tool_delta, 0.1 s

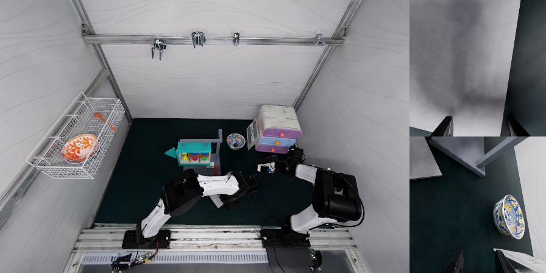R 301 770 467, -74 47 49, 1 -72 70, 34. L 106 846 298, -16 97 16, 55 22 -80, 49. Camera 865, 1 76 64, 100 -1 0

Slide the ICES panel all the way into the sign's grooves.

R500500500500500500501 L496486503500503504501
